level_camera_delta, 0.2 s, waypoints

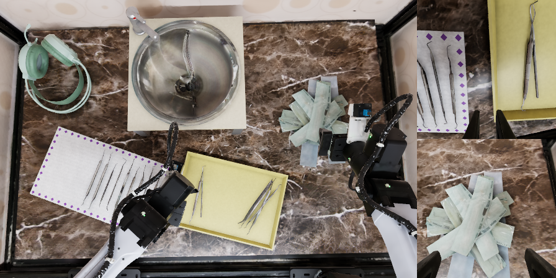R 333 771 122, -1 78 63, 100 -1 2, 94. L -118 812 -62, 4 100 8, 95 -1 -31, 16. Camera 885, -2 99 13, 100 2 0

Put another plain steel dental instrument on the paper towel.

R500500500500500500500 L530500494500493502499
